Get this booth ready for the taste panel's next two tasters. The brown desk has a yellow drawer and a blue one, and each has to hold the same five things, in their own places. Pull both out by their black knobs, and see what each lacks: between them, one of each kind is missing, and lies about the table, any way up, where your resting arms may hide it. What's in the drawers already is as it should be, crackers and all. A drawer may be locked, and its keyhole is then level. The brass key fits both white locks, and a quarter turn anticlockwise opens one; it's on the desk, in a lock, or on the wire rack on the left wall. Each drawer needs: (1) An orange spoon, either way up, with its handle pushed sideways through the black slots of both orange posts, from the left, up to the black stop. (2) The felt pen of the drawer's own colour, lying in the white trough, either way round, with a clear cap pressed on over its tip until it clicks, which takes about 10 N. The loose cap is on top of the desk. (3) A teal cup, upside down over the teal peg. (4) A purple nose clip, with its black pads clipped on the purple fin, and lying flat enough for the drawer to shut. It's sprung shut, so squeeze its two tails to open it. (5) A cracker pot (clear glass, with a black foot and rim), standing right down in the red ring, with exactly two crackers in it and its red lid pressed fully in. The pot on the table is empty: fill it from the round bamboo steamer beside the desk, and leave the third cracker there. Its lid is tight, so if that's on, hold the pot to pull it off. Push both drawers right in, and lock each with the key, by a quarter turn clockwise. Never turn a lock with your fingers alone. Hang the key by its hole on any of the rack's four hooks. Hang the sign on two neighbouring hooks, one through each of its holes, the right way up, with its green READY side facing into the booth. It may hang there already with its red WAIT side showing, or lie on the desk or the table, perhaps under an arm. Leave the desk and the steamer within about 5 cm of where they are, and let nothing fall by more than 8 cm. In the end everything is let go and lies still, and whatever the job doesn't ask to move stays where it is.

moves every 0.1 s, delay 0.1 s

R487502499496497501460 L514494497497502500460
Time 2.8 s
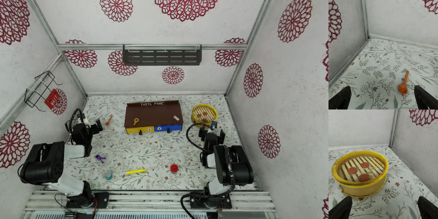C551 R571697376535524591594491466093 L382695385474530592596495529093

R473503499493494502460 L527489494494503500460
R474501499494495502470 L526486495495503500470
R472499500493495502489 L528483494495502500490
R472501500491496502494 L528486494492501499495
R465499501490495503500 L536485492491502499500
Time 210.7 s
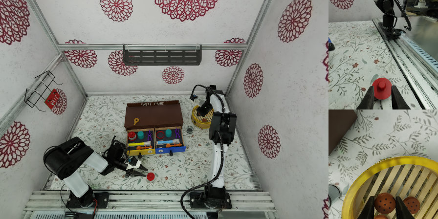C551 R557709414477595522570500571028 L472712315593529476475499403025

R480444466
R478447463504501501490
R477461462504502501490
R478476464505502501490
R479487467505502501490
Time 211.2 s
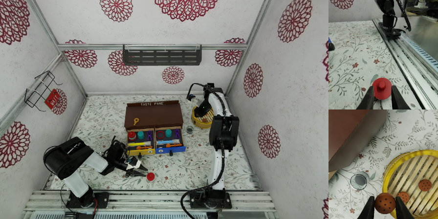C551 R549698400477595519568502573028 L472712315593529476475499403025

R483498477506503501490
R487503488508503501490
R490505495509503502490
R492503498509503502490
R495493504510502502490
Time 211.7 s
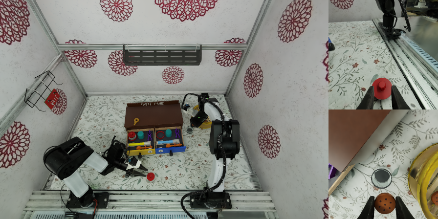C551 R543705388477596515568505573028 L472712315593529476475499403025

R495489507510502502490
R496488507510502501490
R495490504508502501490
R496491502507501501490
R496489504507501502490
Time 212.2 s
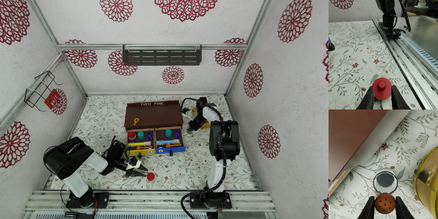C551 R541711386478596518569503572028 L472712315593529476475499403025

R497489504507502502490
R497489504507502502490
R496489503507502502490
R496486504507501502490
R497483505507501502490
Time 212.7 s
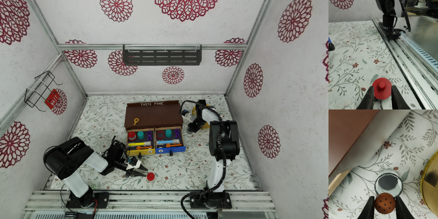C551 R541714385478596518569503572028 L472712315593529476475499403025

R498481507507501502490
R498480506507501502490
R498481505506501502490
R498481505506501502490
R498484504505501502490
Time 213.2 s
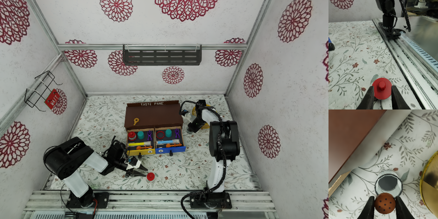C551 R540714385477596519569502572028 L472712315593529476475499403025

R498490503503501501490
R498497501
R499501500
R499502499
R499502499
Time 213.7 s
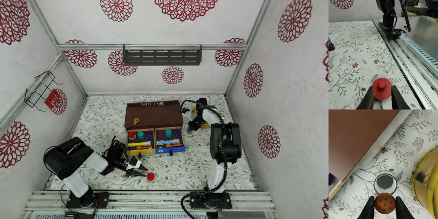C551 R540709387477594524570499571028 L472712315593529476475499403025

R499502499
R499501500
R499501500
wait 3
R497504505
R495507509
R495508511
R497510512
R499508511
R500504510
R500505509
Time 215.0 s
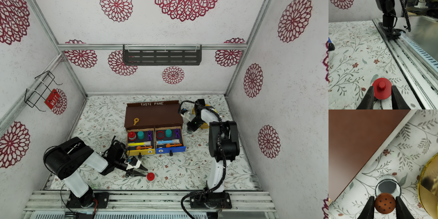C551 R539712387477595523570500572028 L472712315593529476475499403025

R500508507
R501510506
R501511504
R501512502
R501512501
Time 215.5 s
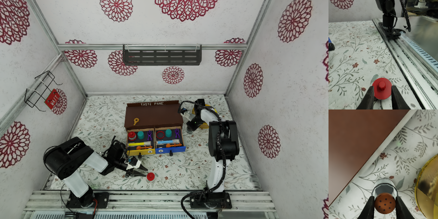C551 R539713389476594525570499572028 L472712315593529476475499403025

R501512500
R501511499
R501510499
R501510499
R501510499
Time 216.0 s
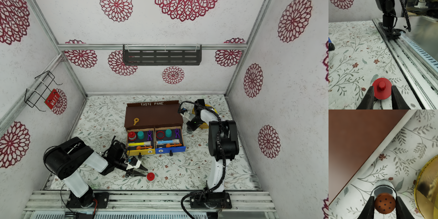C551 R539714390476594525570498572028 L472712315593529476475499403025

R501508498
R501505499
hold
hold
hold
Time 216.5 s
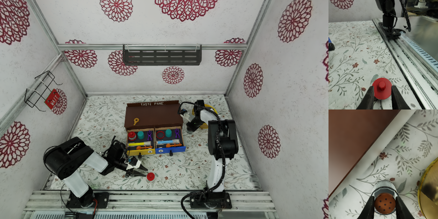C551 R539716389477594524570499572028 L472712315593529476475499403025

R501500500500500500514
R501500500500500500511
R501500500500500500507
hold
hold
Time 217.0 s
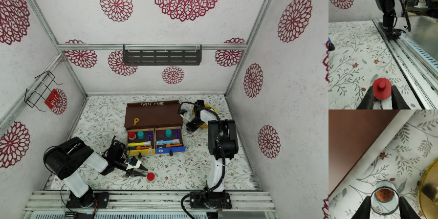C551 R539716389477594524570499572039 L472712315593529476475499403025

hold
R501486501
R502472502
R510455510501503500500
R518440519502504500500
R527444524502506500500
R532457522500507500500
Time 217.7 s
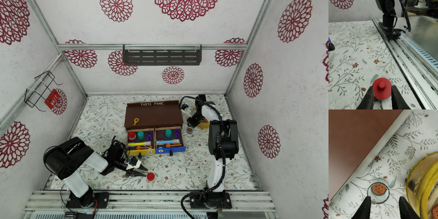C551 R540708392477594524571499571039 L472712315593529476475499403025

R530476515496507500500
R530492514494506500500
R531496517495507500500
R531495520497507500500
R532498521499507500500
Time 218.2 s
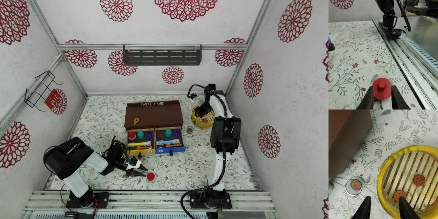C551 R553697405480594528579499562039 L472712315593529476475499403025

R529502520499506500500
R525504517499506500500
R521504515499505500500
R514499509500504500500
R511498507500503500500
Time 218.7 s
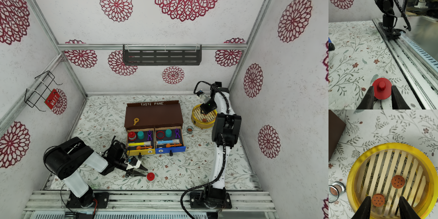C551 R563701413482594528583500556039 L472712315593529476475499403025

R511498506
R511499508501503500500
R511501506500503500500
R511500506500503500500
R510498507501503499500
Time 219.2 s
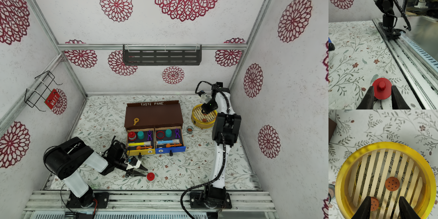C551 R566704415482594528584500554039 L472712315593529476475499403025

R510497507501503499500
R510497505501503499500
R509496505
R508495503
R507494503
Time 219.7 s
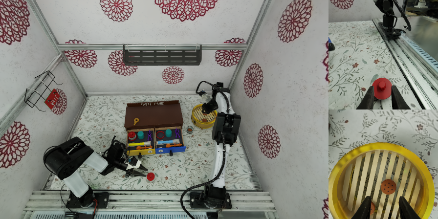C551 R567705417482594528585501553039 L472712315593529476475499403025

R507493503
R507493503
R506494502
R504497500
R502500499
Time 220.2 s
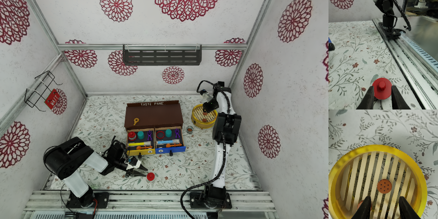C551 R569704418483594530586499551039 L472712315593529476475499403025

hold
hold
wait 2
R498509501
R496515502
R495521503
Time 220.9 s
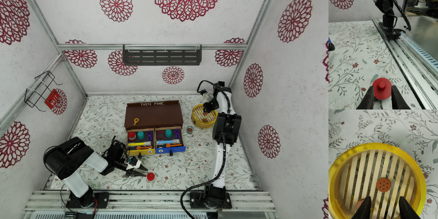C551 R569704417484594529586499551039 L472712315593529476475499403025

R495521502
R496520502
R496517503
R495516502
R494515501
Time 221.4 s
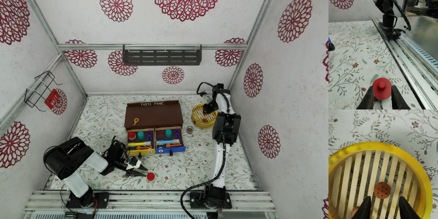C551 R570709418484594530587499550039 L472712315593529476475499403025

R494516500
R494516501
R493517501
R493515501
R493513499
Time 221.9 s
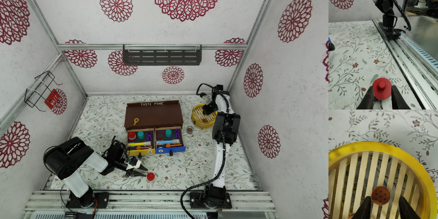C551 R570712419484594530587499550039 L472712315593529476475499403026

R493510499
R493508499
R493507499
R493507499
R494506499
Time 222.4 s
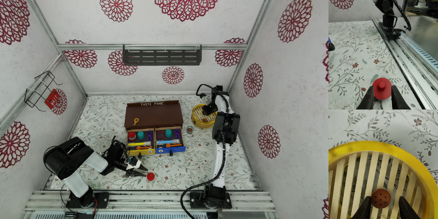C551 R569713419484594530587499550039 L472712315593529476475499403026

R495505499
R498502500
hold
hold
hold
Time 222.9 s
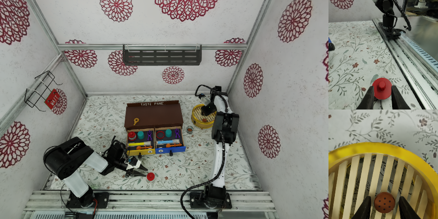C551 R568714419484594530586499551039 L472712315593529476475499403026

R500501499500500501480
R500501499500500501480
R501501499500500500489
R501501499500500500491
R501501499500500500491
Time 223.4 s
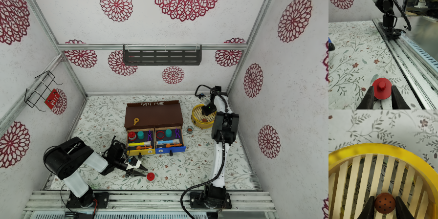C551 R568714419483594530586499551028 L472712315593529476475499403026

R501501499500500500491
R501487498
R501474498
R497455494500499500490
R493437490500498500490
R485437482501495500490
R478443472501493500490
R474450467502492500490
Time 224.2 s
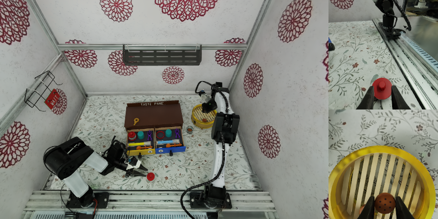C551 R566705417483595527586501552028 L472712315593529476475499403026

R472458464503491500490
R471465465504490500490
R473471469505490500490
R472478473506490500490
R472484475507490501490
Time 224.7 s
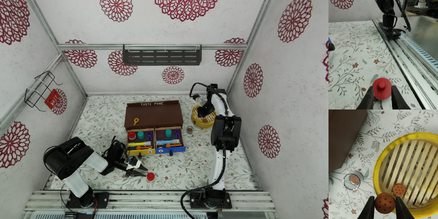C551 R555699401481596521580503560028 L472712315593529476475499403026

R474487477508491501490
R477495483508492501490
R482499490509493501490
R485502496509494502490
R488500499508495502490
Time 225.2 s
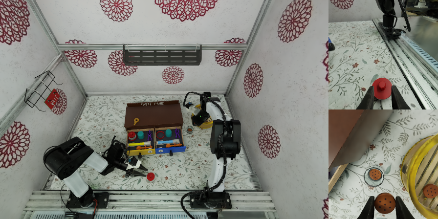C551 R546705389479596518574504567028 L472712315593529476475499403026

R491491504509496502490
R491487505509497502490
R491485505509497502490
R492487503508497502490
R492488503507497502490
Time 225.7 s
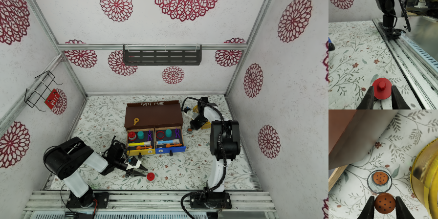C551 R543711387479596519573502569028 L472712315593529476475499403026

R493487503507497502490
R493486503507497502490
R493486503506497502490
R493485503506497502490
R494483505506497502490
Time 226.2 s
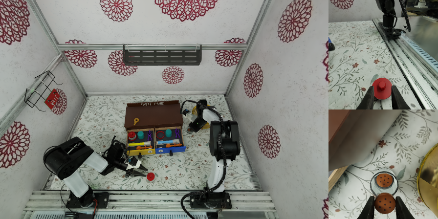C551 R542714386478596519572502570028 L472712315593529476475499403026

R495483505506498502490
R496481505506498502490
R496481505506498502490
R496480504505498502490
R496480504505498502490
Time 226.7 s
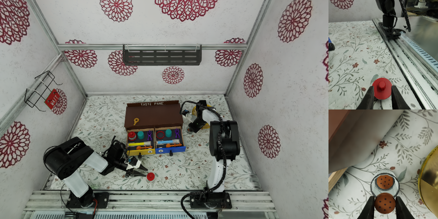C551 R542715386478596520571501570028 L472712315593529476475499403026

R496482504505498502490
R496488503503498502490
R497495502
R499499501
hold
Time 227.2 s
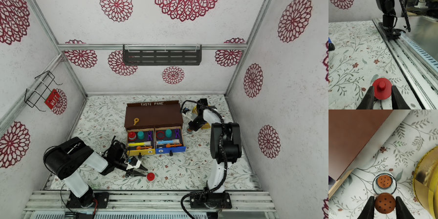C551 R541710387476594524570499571028 L472712315593529476475499403026

hold
R500499502
R501499502
hold
R500502500
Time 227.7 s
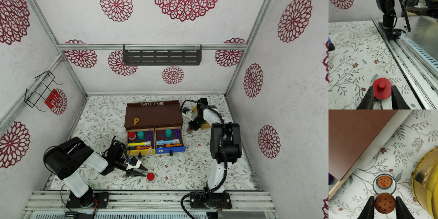C551 R541709387476594524570499572028 L472712315593529476475499403026

R501502500
R501502500
R500502500
R497506503
R495509505
R493511506
R495513506
R497513505
R499511505
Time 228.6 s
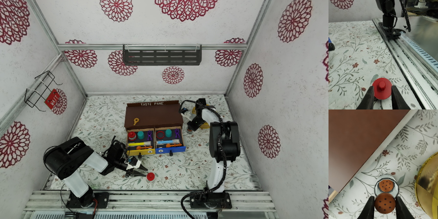C551 R539711388476594523569500573028 L472712315593529476475499403026

R500512504
R500514502
R500516500
R500516499
R500516497
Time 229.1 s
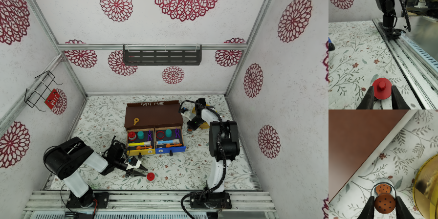C551 R539712389475594525569499572028 L472712315593529476475499403026

R500515495497502499490
R500514494497502499490
R501514494497502499490
R501514494497502499490
R502512495497501499490
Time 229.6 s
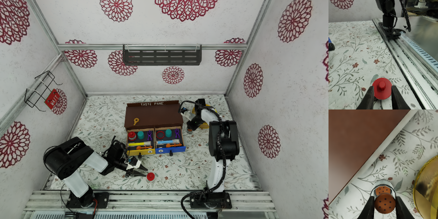C551 R539713390475594525569499572028 L472712315593529476475499403026

R502508497
R501503500
hold
hold
hold
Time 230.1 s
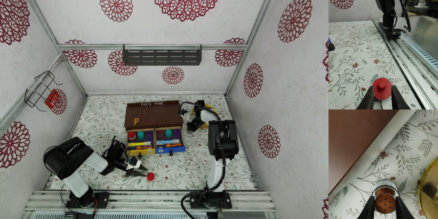C551 R539716389476594524570500572028 L472712315593529476475499403026

hold
hold
hold
L496486505500499500500
R499500501 L492472509500497500500
L492472510
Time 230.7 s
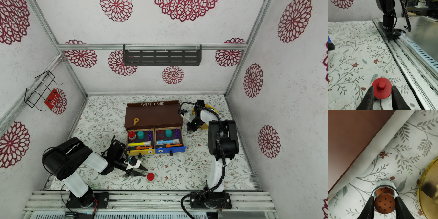C551 R539716389476594524570499572028 L472710315593529477476499403026

R499500501500500500514 L491471509499498500500
R499500501500500500511 L488475506495498502500
R499499501500500500507 L486467507495498502500
L490473503496499501500
L489474503495500501500
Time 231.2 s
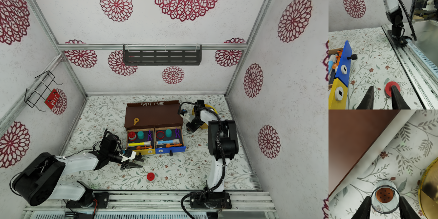C551 R539716389476594524570500572039 L468696322595528486484505401026

L486475503493499501500
L484465509495497501500
L489470505497499499500
R499489500 L485477507496498500500
R498479498500501500500 L480484512494496500500
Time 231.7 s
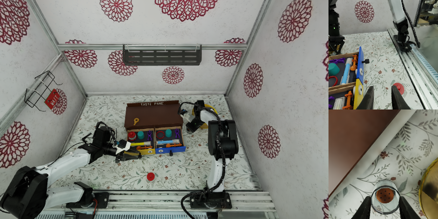C551 R539716389476594523570500572039 L464684327595529491489505401026

R497469497501502500500 L474480520495494500500
R497470499 L483483512497497499500
R491464491503505500500 L482489512496497498500
R485459483503508500500 L479496514495496498500
R479456476502511500500 L473494524496493498500
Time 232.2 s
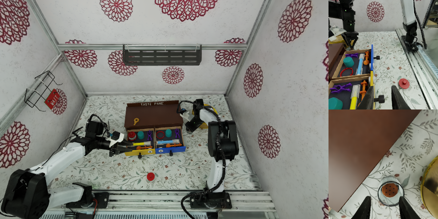C551 R537711387478595522572501570039 L455679336595530501500503400026

R485465478501510500500 L481493518498496498500
R487475472499512500500 L482495517498496497500
R487482468497514500500 L480499518498496497500
R483481462497516500500 L474500526498493496500
R485480471499513500500 L481498520499495496500
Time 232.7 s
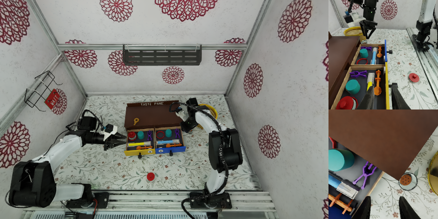C551 R528701378480595524579501561039 L445679346594532512512501401026

R486481472500515500500 L482501519499495496500
R486486470499517500500 L481503521499495496500
R482489463498518499500 L476507528499492496500
R486490470499515500500 L482504522500495496500
R487490472500516500500 L486503519501496497500
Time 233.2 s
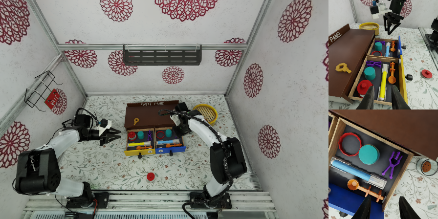C551 R519697367484596524586501551039 L436682355592532522523499403026

R487492470500518500500 L486503519502496497500
R484493465499519499500 L484505521502495497500
R487493472500516500500 L487504517501496497500
R489494473500517500493 L494501511500498497500
R489496471500519500493 L498497506500500497500
